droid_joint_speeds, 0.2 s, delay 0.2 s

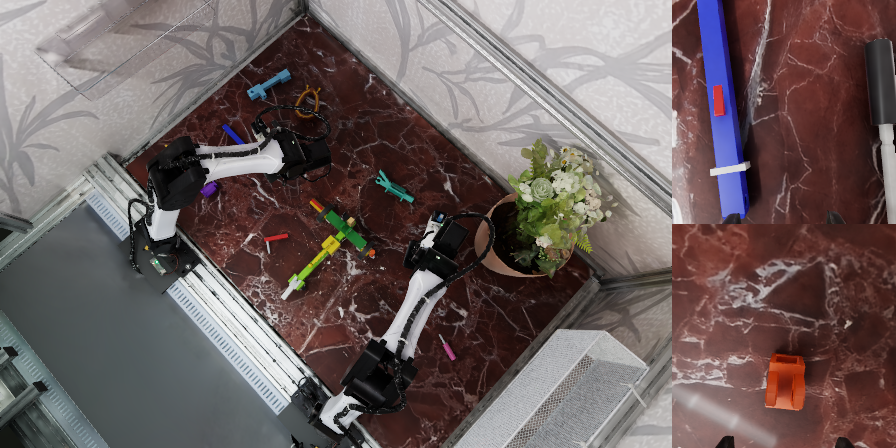R joints 13 120 96 -52 -4 -16, 446 -192 68, 22 13 -97, 49 -87 0, 45. L joints -21 118 84 -64 -33 -103, 357 266 51, 7 55 -83, 99 -17 -3, 38. Camera 179 -152 1166, 15 15 -98, 71 -70 0

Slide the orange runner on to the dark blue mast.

[0.00, 0.00, 0.00, 0.00, 0.00, 0.00, 0.51, 0.02, 0.01, -0.10, 0.04, -0.09, -0.14, 0.59]
